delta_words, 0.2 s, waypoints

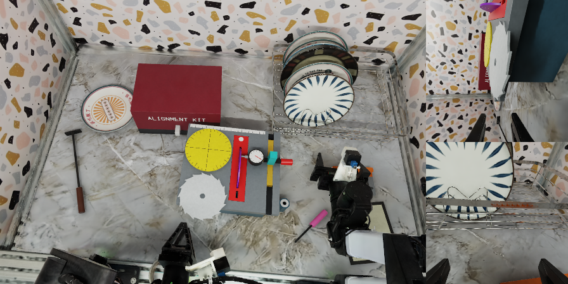R 360 799 330, 17 26 95, 99 -5 -16, 93. L -58 749 125, 12 21 97, 13 97 -22, 27. Camera 887, 1 90 43, 100 -1 0

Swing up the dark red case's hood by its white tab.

R right 0 tipaway 0 L left 11 up 12 away 10 tipnear 12 ccw 7 tipright 12 open 1
